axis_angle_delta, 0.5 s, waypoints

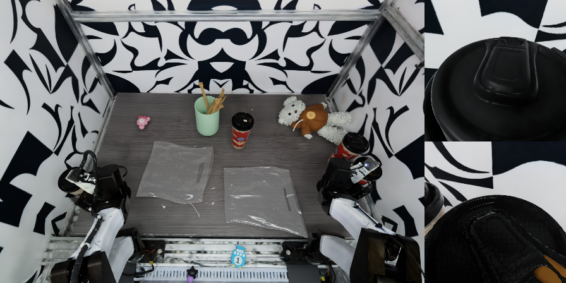R 243 -485 123, 39 -87 -31, -91 -41 0, 88. L 191 496 118, 26 92 -31, 96 -27 0, 88. Camera -87 41 854, 54 0 -84, 1 -100 0

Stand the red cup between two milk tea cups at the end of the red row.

right position: -1.8 4.2 0.2; rotation: 0.02 0.13 0.99 12.3; gripper: 8.9
left position: -1.3 -8.2 0.3; rotation: -0.18 0.24 -0.95 21.7; gripper: 8.9
